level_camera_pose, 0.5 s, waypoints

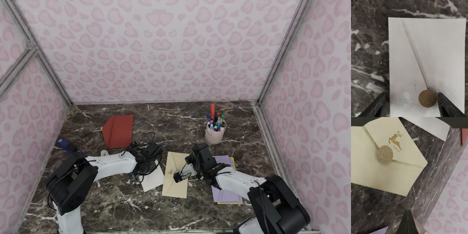R 64 844 427, -33 74 59, -45 -67 59, 0. L -161 897 420, -14 91 38, 91 -4 42, 73. Camera 917, 0 78 63, 100 0 0
R516711357467574559455433559000 L460724355486591538591496542073

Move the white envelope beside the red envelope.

L459727354486592537591497542073
